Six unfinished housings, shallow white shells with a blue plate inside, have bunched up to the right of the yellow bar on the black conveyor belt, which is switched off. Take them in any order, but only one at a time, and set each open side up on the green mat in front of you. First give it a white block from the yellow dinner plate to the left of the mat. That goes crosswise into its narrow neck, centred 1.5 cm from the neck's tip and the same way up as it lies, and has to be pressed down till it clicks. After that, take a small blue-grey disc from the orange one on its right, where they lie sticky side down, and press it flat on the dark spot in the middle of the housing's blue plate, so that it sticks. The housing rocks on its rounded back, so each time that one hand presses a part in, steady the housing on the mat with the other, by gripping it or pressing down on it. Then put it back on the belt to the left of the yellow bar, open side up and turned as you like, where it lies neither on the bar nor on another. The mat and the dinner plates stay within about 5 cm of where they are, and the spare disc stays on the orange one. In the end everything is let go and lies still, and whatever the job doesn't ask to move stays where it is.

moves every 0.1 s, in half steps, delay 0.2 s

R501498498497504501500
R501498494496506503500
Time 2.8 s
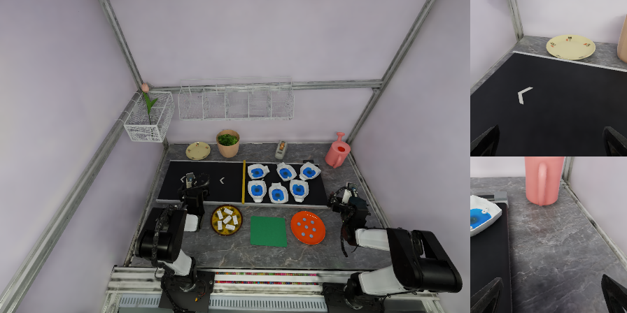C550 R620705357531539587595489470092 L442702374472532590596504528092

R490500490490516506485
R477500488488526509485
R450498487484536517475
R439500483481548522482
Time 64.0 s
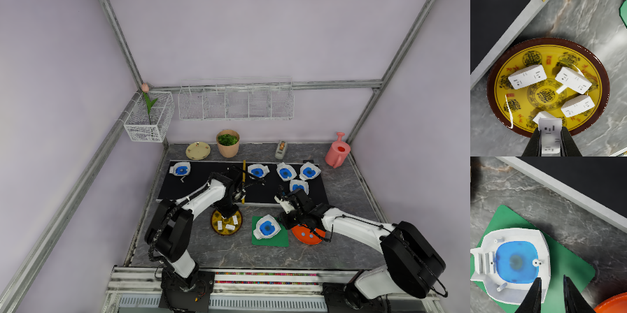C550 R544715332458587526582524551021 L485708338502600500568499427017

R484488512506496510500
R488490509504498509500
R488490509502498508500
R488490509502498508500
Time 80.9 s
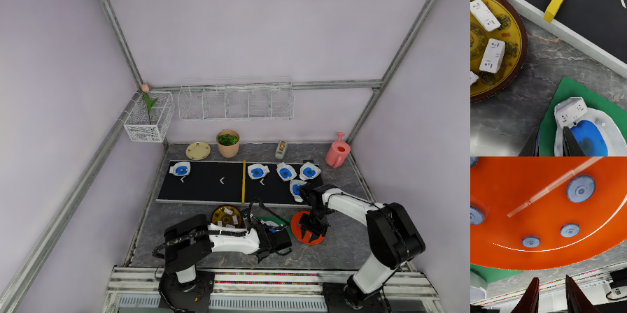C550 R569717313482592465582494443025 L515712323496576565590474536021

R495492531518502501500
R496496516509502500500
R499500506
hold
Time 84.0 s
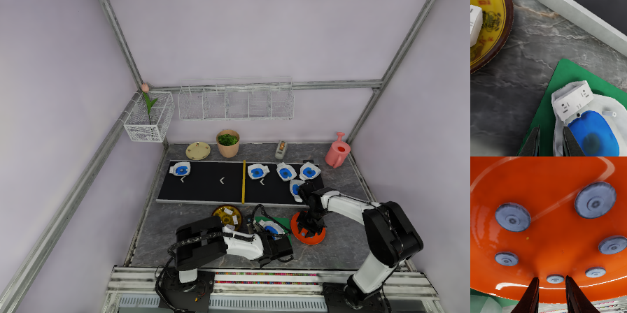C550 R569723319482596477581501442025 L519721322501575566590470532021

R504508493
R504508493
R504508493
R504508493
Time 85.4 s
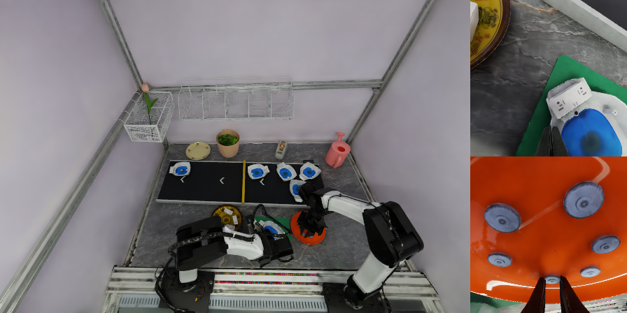C550 R569723319482595476581500441014 L520721321502576565590471531003

R500466500498498499506
R500432500 L500500500
R491416500500502500500
R480408507504506502500
R444426506505514503500
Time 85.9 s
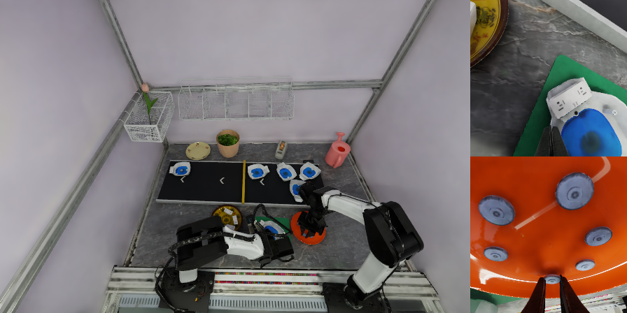C550 R570721318483595474581498441014 L520721321502576565590471531003

R410446503504522502500
R362462503505526503500
R332470507506532506500
R336482514507532508500
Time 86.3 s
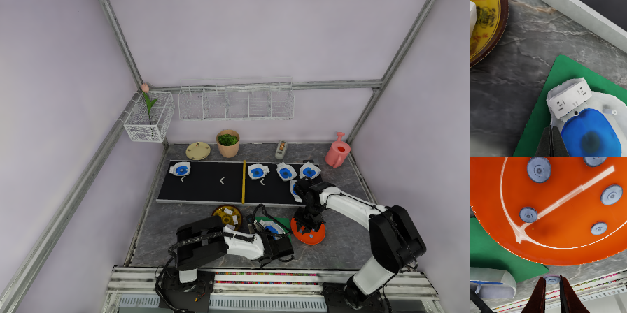C550 R562713319484596477579498439014 L520721321502576565590471531003

R352490518506530510500
R403496516505524507500
R440498515505518507500
R467494511503512506500
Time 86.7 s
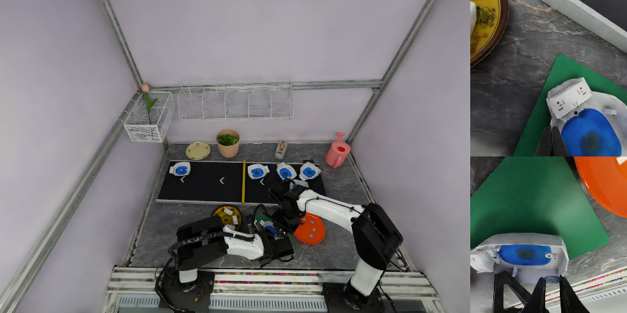C550 R539713318482596480573500432014 L520721321502576565590471531003

R476488510503508506500
R480486507502504505500
R482486504502502505500
R482484504502502505500
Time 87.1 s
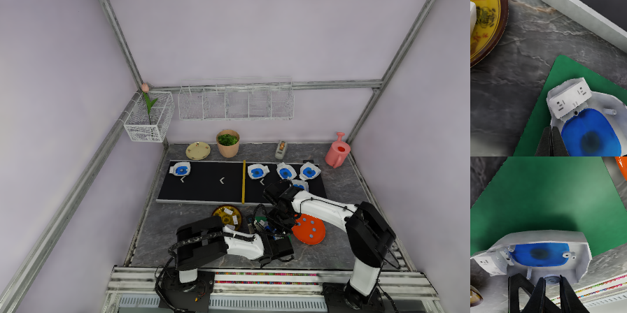C550 R536715319480596482569500428014 L520721321502576565590471531003

R482484504503500506500
R484484505503500506500
R485486506502500505500
R491488504
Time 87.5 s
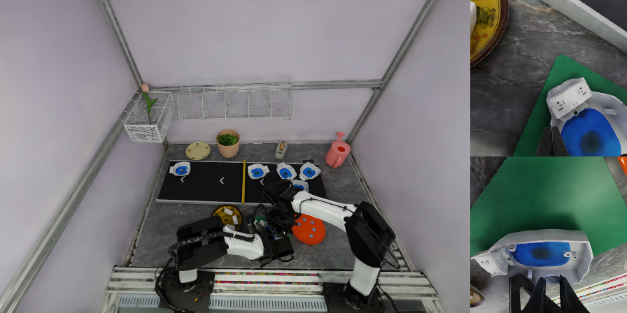C550 R535715319480596482569500427014 L520721321502576565590471531003

R495492502
hold
hold
hold
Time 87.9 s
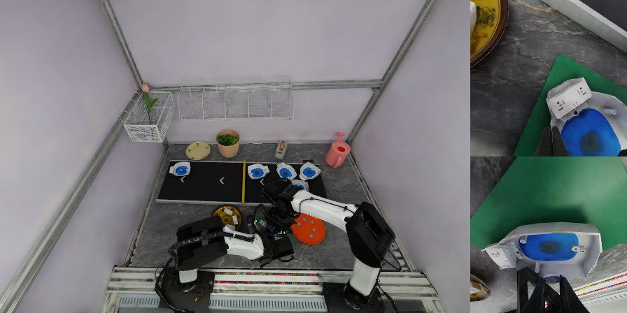C550 R533714320478596483569503427014 L520721321502576565590471531003

hold
R498512504500500496500
R495524509501500489500
R493538510499500488500
R496550507499500490500
R504544505499500490500
R506530506501500494500
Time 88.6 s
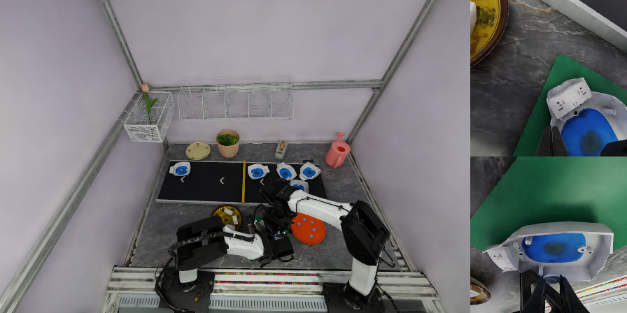C550 R531716320480596482569501428014 L520721321502576565590471531003

R507524504
R507522504
R509524500501500494500
R512526499499500493500
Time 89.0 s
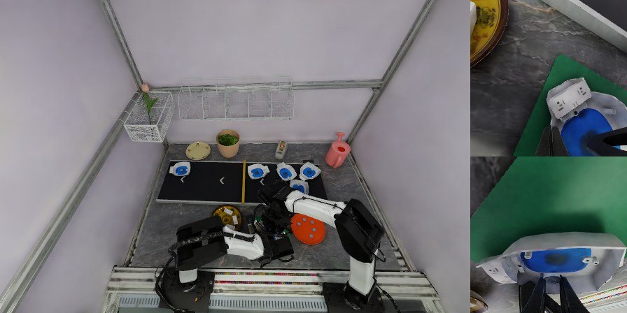C550 R531718321481596481569500428014 L520721321502576565590471531003

R513528498499500493500
R514530496499500493500
R515528497499500493500
R515528497499500490500
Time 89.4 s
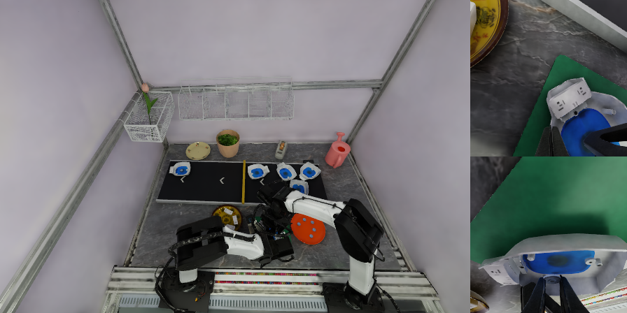C550 R531719321480596482569500428014 L520721321502576565590471531003

R514524496499500493500
R513524498499500493500
R513520498499500493500
R513520498499500493500
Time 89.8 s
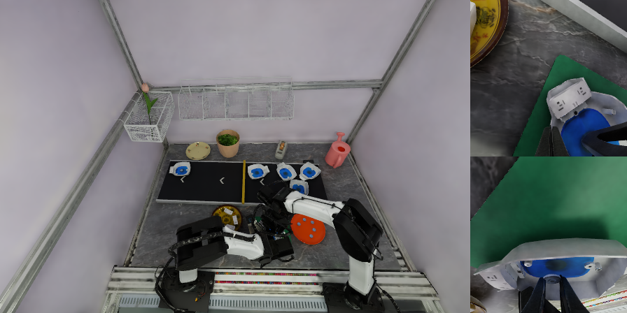C550 R531720321481596481569500428014 L520721321502576565590471531003

R510518499499500493500
R507514499
R504508500
R504506500
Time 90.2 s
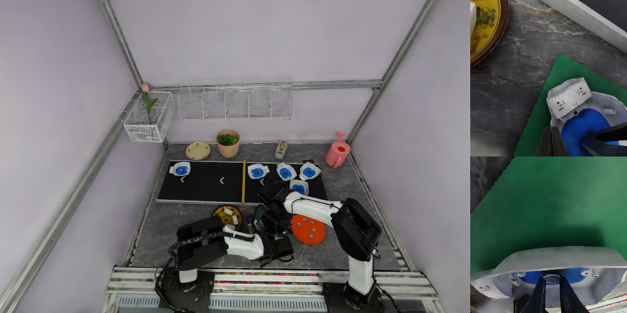C550 R532722321483597481569498428014 L520721321502576566590471531003

R504506500
R504506500
R504506500
R503504499
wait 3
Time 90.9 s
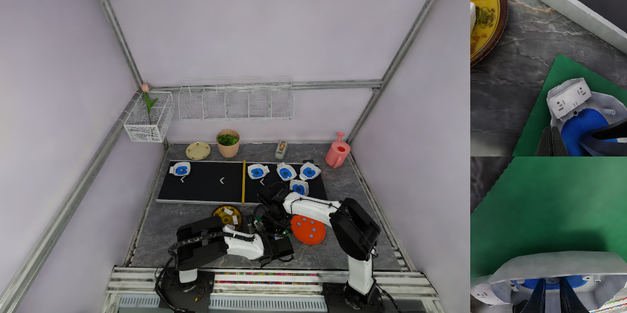C550 R532723321484597481569497428014 L520721321502575566590470531003

R511516492497500494500
R521534486495498488500
R525542484492498485500
R529548479492498482500
R529546479492498482500
R528546481493498483500
R518530487494498490500
R507512495497500496500
R502506496498500499500
R498500499500500500500
R498482499500500500518
R498464499500500500518
R496422503501500503511
R490382510504500505500
R493376512505496503500
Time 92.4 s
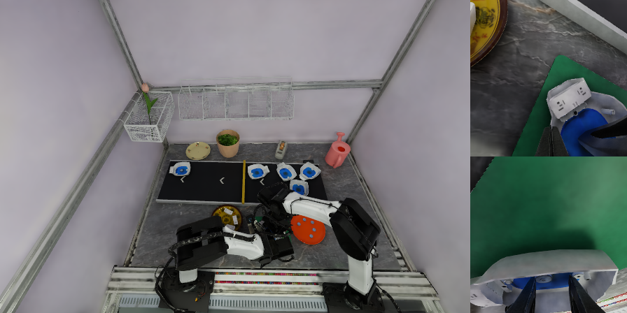C550 R534722320487597479569494428031 L520721321502575566590470531003

R505386512506490501500
R522420528508478489495 L498498499
R532446547512466477495 L498496499
R528458588523450469493 L498464499
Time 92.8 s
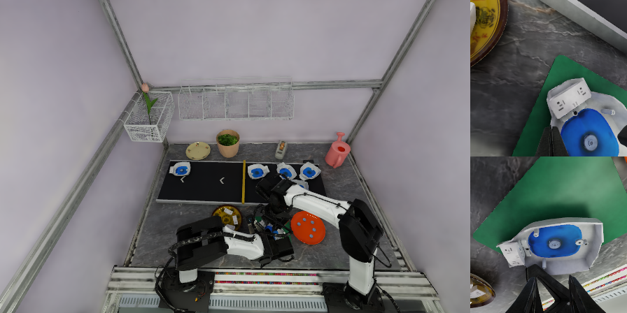C550 R532709323488598483570496429030 L520721321502575566590470531003

R525474614528440461500 L498430499
R518474639537430456493 L496396503
R511468652544424456495 L504366509502498492498
R493462669554418459494 L476388523503492490498
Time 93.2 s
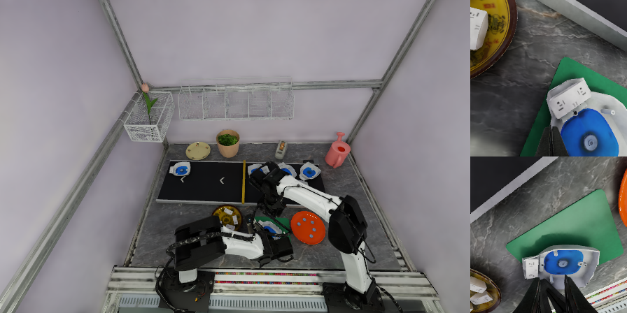C550 R532705340508600498585492448021 L518716321499576565591475532002

R475456682562412461500 L441426534503488495498
R447454692568410466500 L386464555502480501498
R426452696572408473500 L355482567500476504498
R414454685570414481500 L344484575500474500498
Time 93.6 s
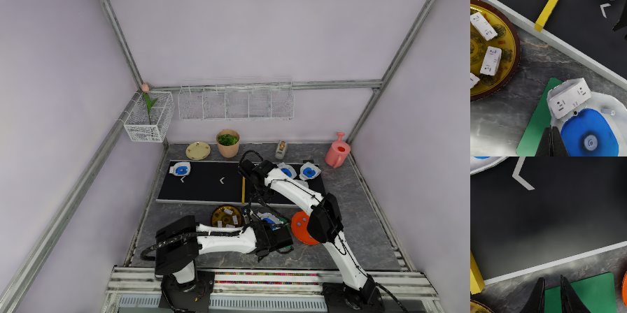C550 R528703362519594527596487477015 L513704324499575566588470536002

R407452672566420488500 L353480579502476496498
R418454644555438495500 L364480579505480496498
R432452622547452501500 L378480579506484494498
R453462586536470506500 L386480581508486493498
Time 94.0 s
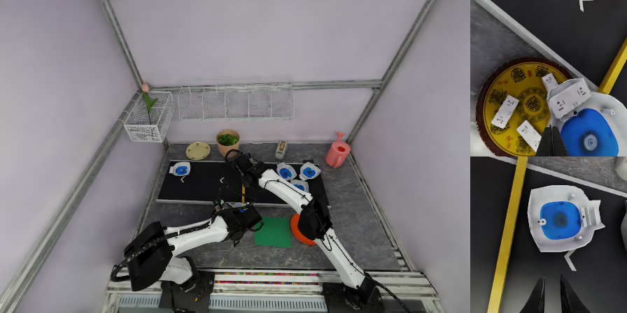C550 R517704384511581557596477513015 L484704335482577561580475554002

R469472558527482508500 L389478583511488492498
R479488539520490509500 L387476587513488493498
R488508527514494508500 L386474593515488494498
R490496522511494508500 L378472600516486495498
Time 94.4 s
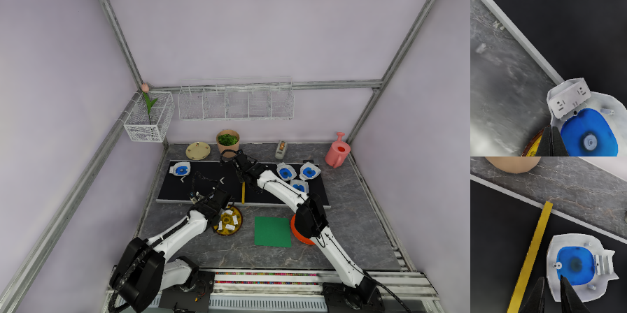C550 R511706394503574568593473524015 L459705345471578555569477568002

R489480524512496511500 L371472605515486497498
R488462526514496512500 L360464615519484499498
R487454525514496512500 L352452627524482502498
R489452524512496511500 L363456624528484504498
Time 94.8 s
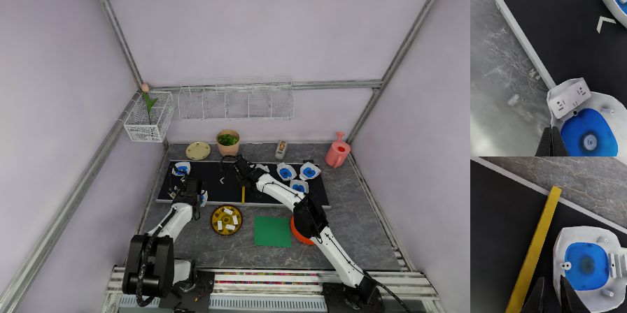C550 R512713394504574567592472526015 L435708353463581546556480580002

R490450522512498511500 L375464614527486505498
R490452522512498511500 L415482590524492506498
R490450522512498511500 L443492572522496505498
R491454520510498510500 L471488555522500505498
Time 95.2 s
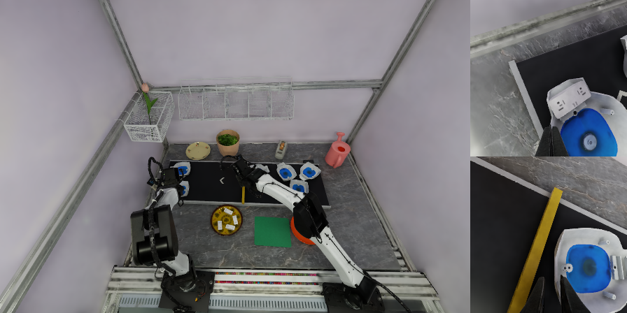C550 R511713395503573568592472526015 L412710365457581541543479588002

R494458515507498508500 L481478549522502505498
R494460511505498507500 L483466543522502505498
R490464506505498507500 L486468538519502506498
R490470501503498506500 L485470535518502505498
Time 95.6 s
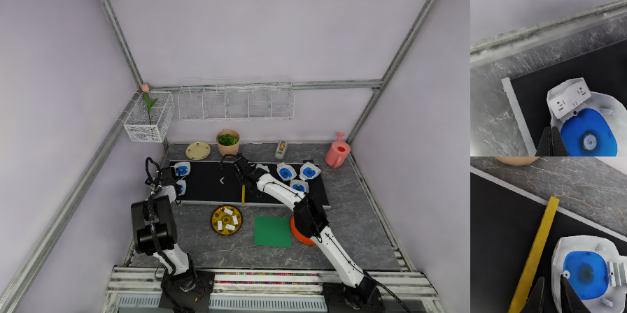C550 R511712396502572570593472525015 L410713368457580541542478588002

R491480500 L486470534516502504498
R494492499 L487470532516502504498
R497504496 L487470532516502504498
R500510496 L488472530516500504498
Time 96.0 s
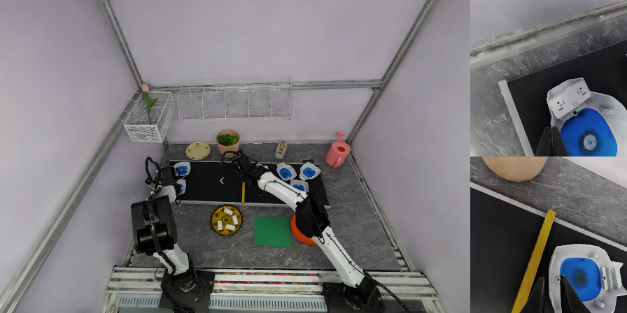C550 R510707398500570572593475525015 L410713368457580542543477587002

R502512496 L490476527513500505498
R504510497 L493480521510500503498
R502510496 L495486513505500503498
R502510496 L497492505
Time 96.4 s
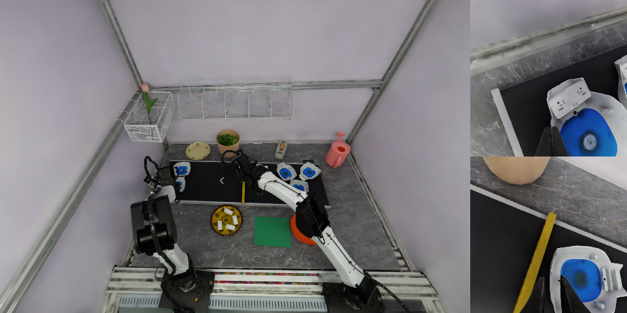C550 R510707398499570572594475525015 L409711371456577547543473586002

R502510496
R504510497 L500502496
R503508499 L500502496
R503508499 L500502496
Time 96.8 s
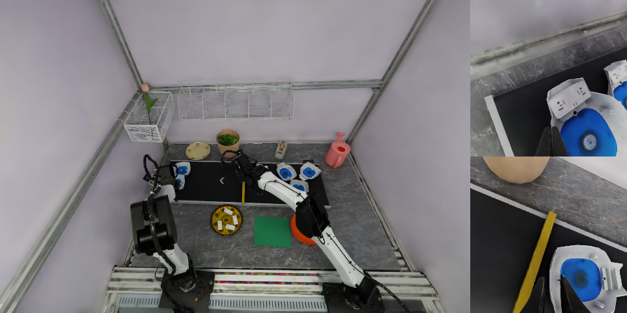C550 R510707398499570571593475525015 L408709373455575548544471585002

R503508499 L500502496
R501508498 L500502496
R501508498 L500502496
R501508498 L500502496
R503506499 L499502497
R503506499
R500504500
hold
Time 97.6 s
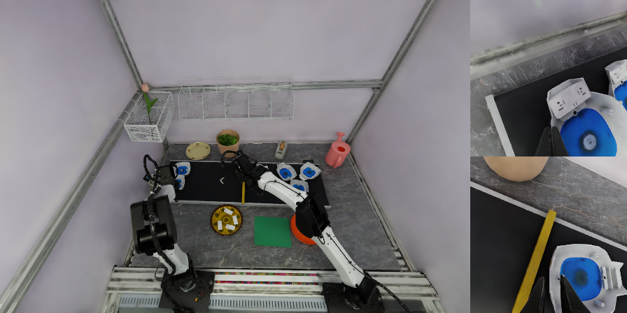C550 R510707397500570571593475526015 L408709372456576548544472585002

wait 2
R502514505 L499508502499500497498
R504528509 L499516502
R506540506498502499500 L500530500497500496498
R509548505 L502544501
R509540505 L504540500
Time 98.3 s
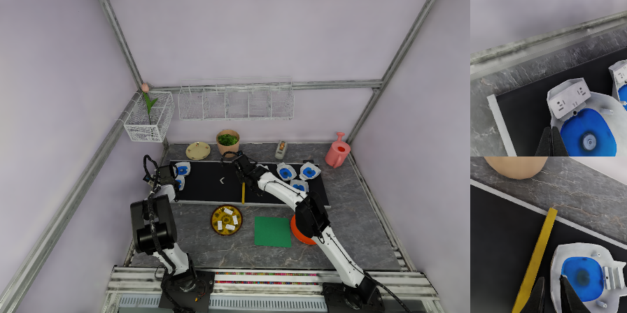C550 R511709397500571571593475526015 L408711372456577546543473586002

R509538505 L504534497499502497498
R508530507 L505524496
R504526509 L505514498
R506530506 L506512497
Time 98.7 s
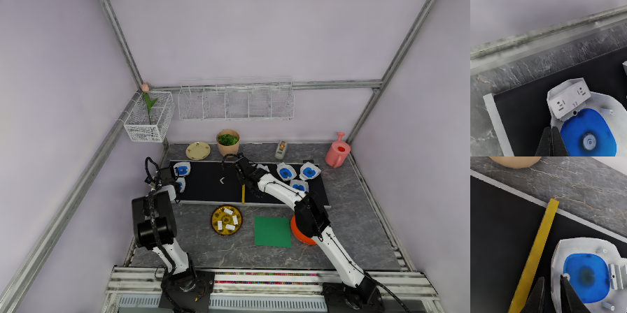C550 R511713397500571570593474525015 L407715372456578545543474586002

R507534504 L506512497
R508532502 L506512497
R505524503 L506512497
R502516505 L506512497
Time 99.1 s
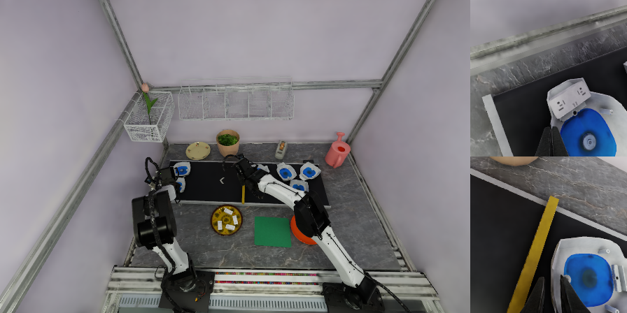C550 R512715397501571570593474525015 L407715372456577545543474586002

R502512505 L506510497
R502512505 L505510496
R503512504 L505508496
R503512504 L504508493
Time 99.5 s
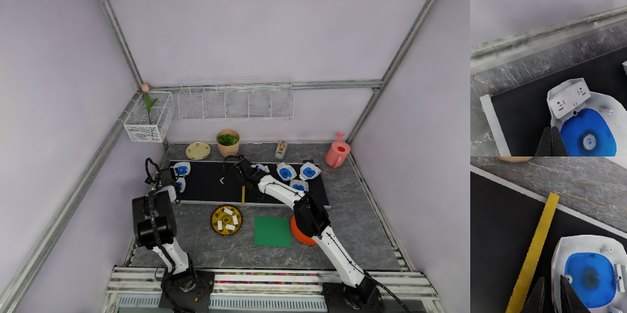C550 R512716397501571571593474525015 L408716372456577547543473586002

R502512501 L506508494
R501514498 L504508493
R499514497 L504508493
R499514497 L504508493
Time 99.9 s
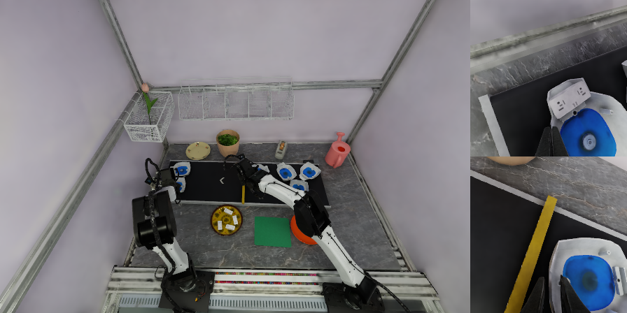C550 R513716398500570571594475524015 L408716372456577547543472586002

R501514498 L504508493
R501510498 L503508495
R501504498 L503508495
L503506495
L503506495
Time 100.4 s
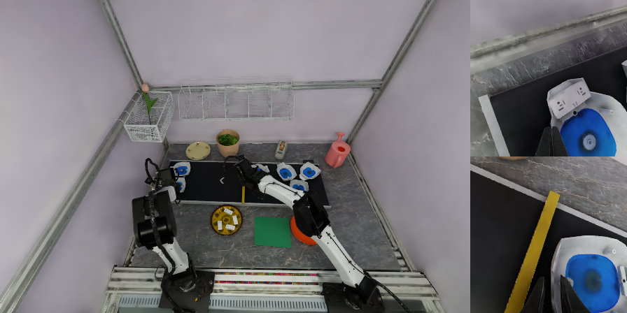C550 R513717398500571570593475525015 L408716372456577547543472586002

L503506495
L503506495
L503506495496500498519
L503504495496500498519
R500496500 L501496498500498500514
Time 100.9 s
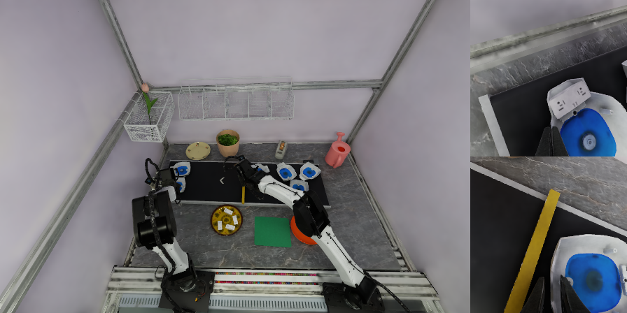C550 R513718398501571570593475525015 L408716372457577547543472586004

R500496500 L495478509505498503500
R500496500 L495468509505498503500
R499494502 L495458509505498503500
R497494501 L496424512505498503500
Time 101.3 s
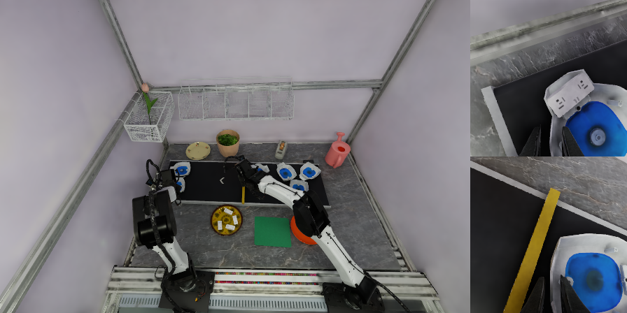C550 R513718398501571570593475525015 L409718371458579545544474586020

R497494501 L497390514507498504500
R499494502500500500485 L512388511506508501500
R499494502500500500485 L527398508507516499500
R497496501500500500493 L569430474496536491506
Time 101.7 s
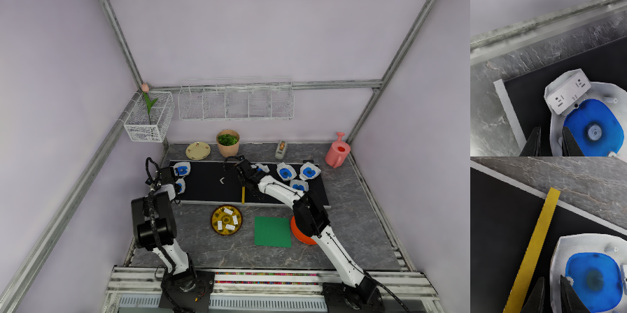C550 R513718398501571570593474525012 L409714369460582540543479588020

R498498499498500499493 L605454448483554484506
R498494499498500499494 L642460427476570482508
R500490500 L660466409468578480505
R502458496 L669472402462582482505
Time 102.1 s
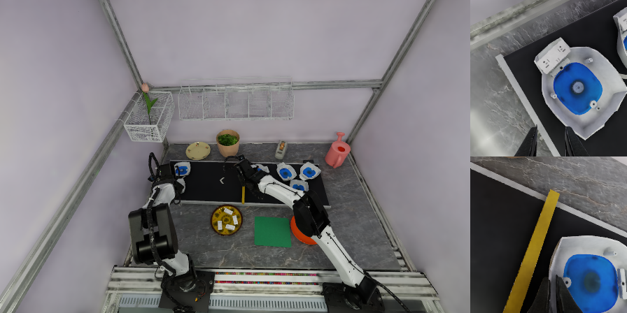C550 R513717398501571570593474525007 L420707362473588539557482580027

R504428493 L667476397460580485500
R502404492 L662478399459578492500
R501388494504498505494 L656474405462574495500
R502408488504492505494 L636482428471562498500
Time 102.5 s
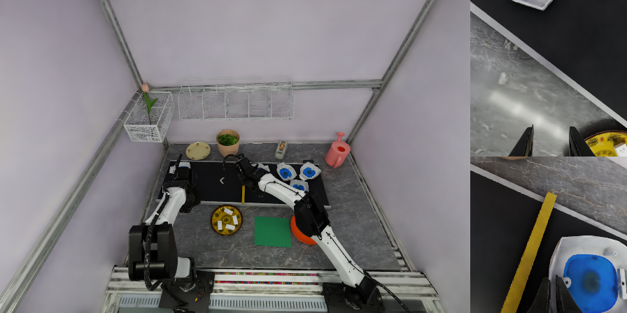C550 R513714397502572569593473526007 L448706347497597523586491551032

R504426484504488505494 L622492450481552501500
R503440474506478506494 L588522472488534501500
R500450470508472507494 L560538489496522500500
R501452460510460507494 L531532505504506497500
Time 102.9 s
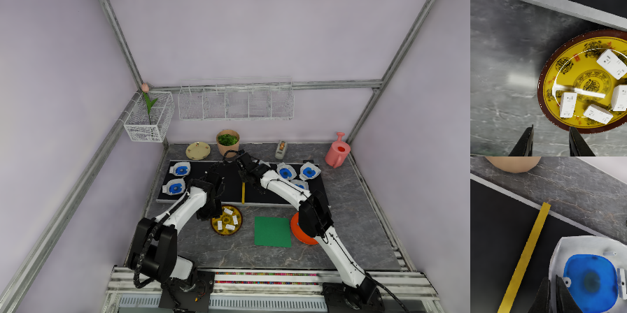C550 R514706395499573568592474529007 L471708332502600502599498515032

R498446458513454509494 L516526513508500498500
R502440446516444513494 L513508523513496498500
R501436439517436514494 L514496528515496497500
R503438420515420515494 L513492527515496497500
